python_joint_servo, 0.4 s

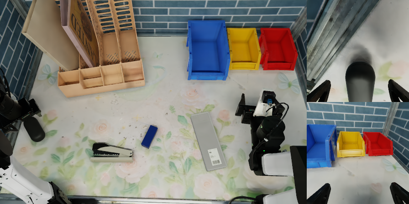R joints 0 91 12 69 9 -3, 365 -329 109, 97 -15 -18, -14 -99 8, 88. L joints 33 109 76 -55 0 -6, 292 494 42, 2 1 -100, 63 -77 1, 88. Camera -26 -11 837, 45 5 -89, 3 -100 -4
right.servo_j([-0.007, 1.584, 0.207, 1.200, 0.156, -0.045])
right.gripper.move(0.088)
left.servo_j([0.580, 1.909, 1.326, -0.964, 0.002, -0.108])
left.gripper.move(0.088)

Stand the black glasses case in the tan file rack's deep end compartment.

left.servo_j([0.579, 1.933, 1.282, -0.908, 0.004, -0.109])
